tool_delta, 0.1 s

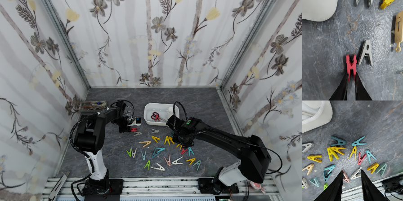R 176 787 339, 7 98 18, 92 1 -39, 39. L -144 873 459, 33 94 2, 11 -1 -99, 15. Camera 891, 0 77 64, 100 0 0

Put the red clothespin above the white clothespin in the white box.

R478528505497498507501 L509498477502501501485
